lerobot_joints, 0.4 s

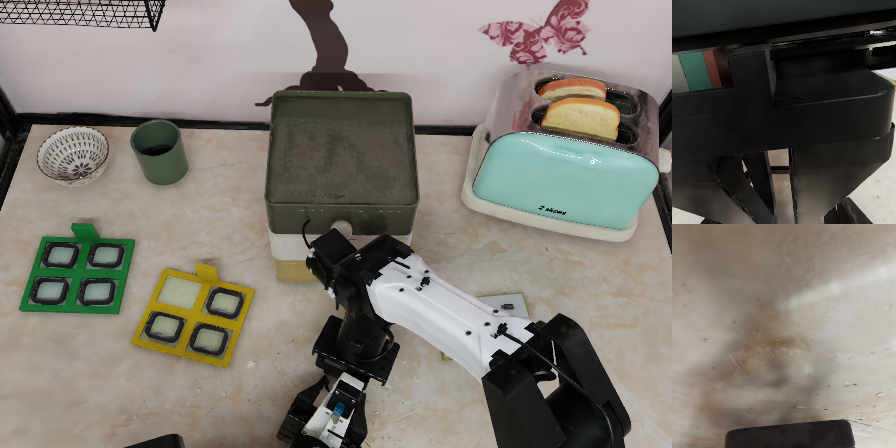R joints 38 125 95 -67 -18 60, 271 -23 36, -28 19 -94, -39 -92 -6, 13. L joints -66 114 31 58 -40 -7, 261 -20 40, 87 -38 -32, -44 -88 -17, 49. Camera 5 0 867, 54 -1 -84, 1 -100 2
{"right_j1.pos": 38.1, "right_j2.pos": 124.8, "right_j3.pos": 95.3, "right_j4.pos": -67.0, "right_j5.pos": -18.4, "right_j6.pos": 59.5, "right_grip.pos": 14, "left_j1.pos": -65.8, "left_j2.pos": 114.2, "left_j3.pos": 31.3, "left_j4.pos": 58.1, "left_j5.pos": -40.0, "left_j6.pos": -7.4, "left_grip.pos": 52}

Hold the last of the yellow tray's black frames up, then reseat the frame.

{"right_j1.pos": 36.7, "right_j2.pos": 127.2, "right_j3.pos": 93.0, "right_j4.pos": -61.2, "right_j5.pos": -16.7, "right_j6.pos": 58.1, "right_grip.pos": 0, "left_j1.pos": -66.4, "left_j2.pos": 109.8, "left_j3.pos": 30.5, "left_j4.pos": 58.6, "left_j5.pos": -40.5, "left_j6.pos": -7.4, "left_grip.pos": 36}
